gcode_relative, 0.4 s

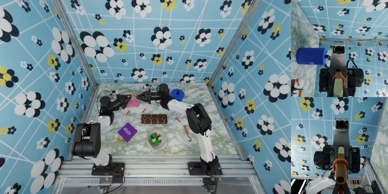R 400 121 239, -7 100 2, 0 2 -100, 6. L 409 173 239, 63 -78 -1, 2 1 100, 8. Camera -116 65 884, 62 0 -78, 0 -100 -1

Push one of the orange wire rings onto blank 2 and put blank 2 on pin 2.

T1 G91 G1 X-0.1 Y-0.2 Z0.4 A0.0 B0.0 C0.0 S0.0
T2 G91 G1 X0.0 Y0.0 Z0.0 A0.0 B0.0 C0.0 S0.0
